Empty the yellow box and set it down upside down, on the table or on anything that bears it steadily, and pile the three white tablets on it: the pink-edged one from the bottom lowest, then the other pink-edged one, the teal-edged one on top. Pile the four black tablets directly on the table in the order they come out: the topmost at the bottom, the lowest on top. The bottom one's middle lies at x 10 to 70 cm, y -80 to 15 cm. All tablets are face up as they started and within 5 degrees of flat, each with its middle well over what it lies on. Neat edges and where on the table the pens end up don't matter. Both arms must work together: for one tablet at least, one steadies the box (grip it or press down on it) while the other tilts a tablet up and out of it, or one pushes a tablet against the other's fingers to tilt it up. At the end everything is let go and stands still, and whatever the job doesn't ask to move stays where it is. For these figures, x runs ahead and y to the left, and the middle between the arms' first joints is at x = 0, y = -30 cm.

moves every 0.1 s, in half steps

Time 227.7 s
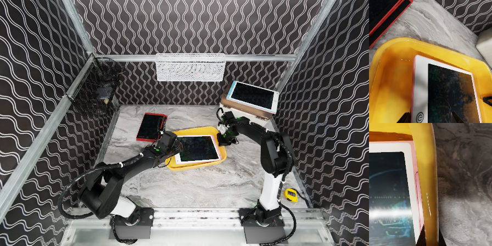C552 R555713372479597507597520515007 L491700362532574559584449517057

R496522528510506500494 L505496506
R496522528510506500494 L505496506
R496522528511506502494 L504496505
R496522528511506502494 L504496505
R496522528511506502494 L504496505
R496522528510506500494 L504496505
R496522528511506502494 L504496505
R496522528511506502494 L504496505
R496522528511506502494 L504496505
R496522528511506502494 L511484504504504479494
R496522528511506502494 L518470504506508458494
R496522528511506502494 L517464502507510447491
R496522528511506502494 L516464498506512445494
R496522528511504502494 L512472496504512449493
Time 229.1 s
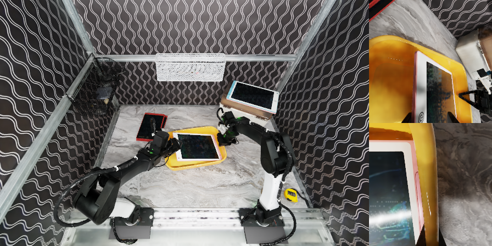C552 R555713372479598508597520514007 L494693363554559560568427511046

R496522528511504502494 L498486494500510457495
R496522528511504502494 L485500496496506465493
R496522528511504502494 L476506501494504469495
R496522528510504500494 L476512505496498475494
R496522528511504502494 L478522511496492481500
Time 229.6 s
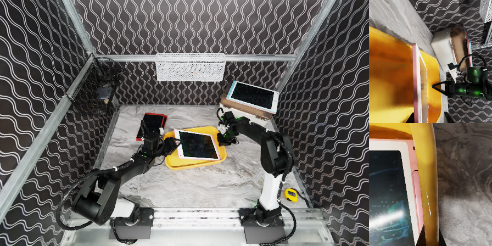C552 R555713372479598508597520514007 L496687361575537555543410501036

R496522528511504502494 L482536513494488485495
R495522526511504502494 L481544514490486487500
R495522526511504502494 L484552515489484496493
R496522528511504502494 L486556518488484501495
R496522528511504502494 L483558518488482507485
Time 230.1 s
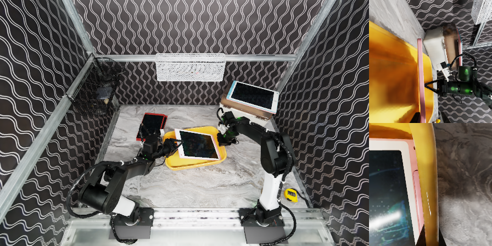C552 R555713372479598508597520514007 L499688362580527553532405500026

R495522526511504502494 L476566515488482511487
R496522528511504502494 L470566510487482512477
R496522528511504502494 L464570509486482515483
R493522528511504502494 L467562510485482514492
R493524528511504502494 L478534511490486510494
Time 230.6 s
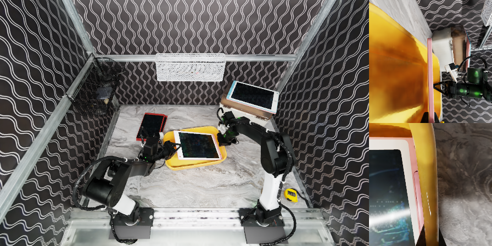C552 R555713372479598508597519514007 L497694361578531554534406504006

R493522528511504502494 L481524512493488508495
R493522528511504502494 L481524512493488508495
R493522528511504502494 L481524512493488508495
R493522528511504502494 L481524512493488508495
R493522528511504502494 L481524512493488508495
R493522528511504502494 L481522512493488508495
R493522528511504502494 L484520509495490506495
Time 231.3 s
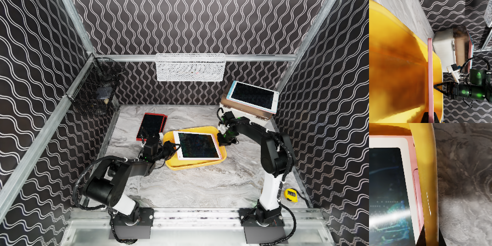C552 R555713372479598508597519514007 L496696362577533555535407506005

R493524528511504502494 L489514508496492505495
R493522528511504502494 L492510506498494504495
R493522528511504502494 L494510505498494504495
R493522528511504502494 L494510505498494504495
R493522528511504502494 L494510505498494504495
R493522528511504502494 L492508506498494504495
R493522528511504502494 L492508506498494504495
R493522528511504502494 L494508505498494504495
R493522528511504502494 L494508505
R493522528511504502494 L494508505
R493522528511504502494 L492508506
R493522528511504502494 L494508505
R493522528511504502494 L481488502498496501495
R493522528511502502494 L470470500499496498495
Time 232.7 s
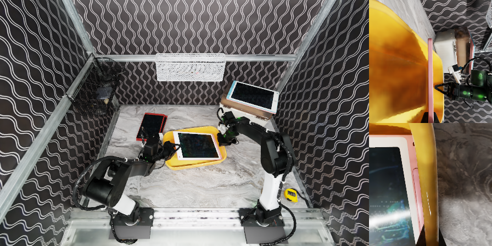C552 R555713372479598508597519513007 L495696362576534556536407508005

R493522528511502502494 L447456493502496489495
R493522528511502502494 L433440488506500478495
R493522528511502502494 L426432481511504469495
R493522528511502502494 L422416476517508460495
R495522526511500502494 L420394478525508451495
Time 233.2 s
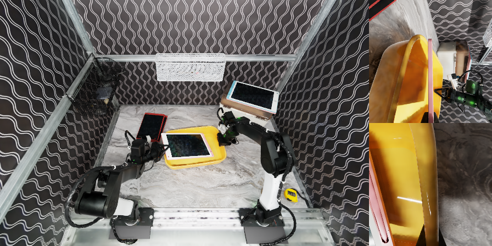C552 R555713372479597508597520512007 L478695360573532560525405519005

R495522526511500502494 L430386490535498456495
R494522525511498502494 L440384503543486467495
R494522525510498500494 L449388516547476479495
R495522524512496499494 L443394528546464488495
R495522524512496499494 L435402540545454493495
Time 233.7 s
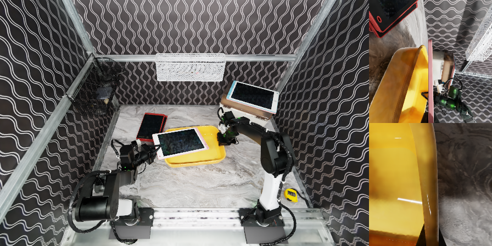C552 R555713373479597509597521509007 L468690359569520570507402520005

R495522524512494499494 L423406548543442497495
R497522522512492499494 L422416549538440501495
R495522524512492499494 L449432526530456500495
R497522522512492499494 L463442518526464498495
R497522522512492499494 L472446516524466499495
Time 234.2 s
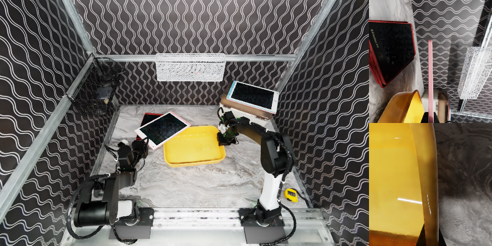C552 R555713373479597509597521509007 L451687370529517594505401516005

R495522524512492499494 L473444518526466498495
R497522522512492499494 L473442521527466499495
R497522522512492499494 L471444525527464499495
R497522522512492499494 L471446527526464498495
R495522524512492499494 L470444533528464497495
